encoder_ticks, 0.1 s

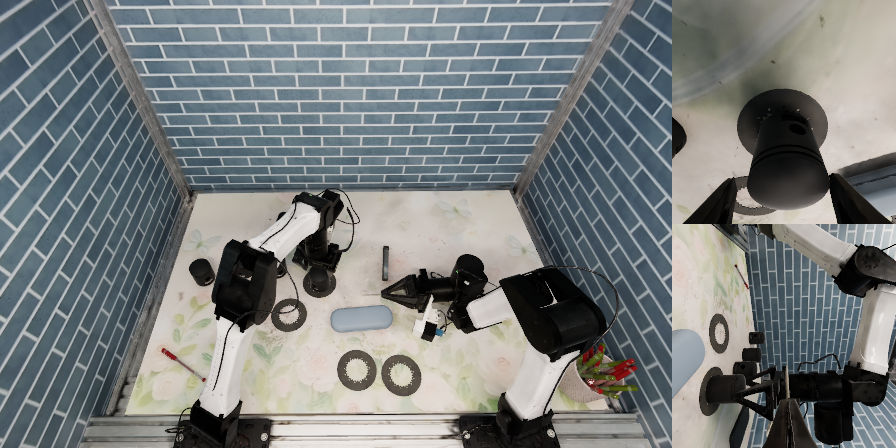R joints 17 106 30 74 -78 -91, 264 -59 158, -6 100 0, 0 0 100, 2. L joints -27 129 111 -73 0 -10, 386 108 74, -2 0 -100, -30 -95 0, 68. Camera -130 62 889, 64 0 -77, -1 -100 0
2237,3249,2395,2891,1165,1012,2,1739,3514,3314,1215,2052,1938,68

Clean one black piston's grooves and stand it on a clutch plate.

2237,3249,2395,2891,1165,1012,0,1738,3514,3314,1216,2052,1938,28
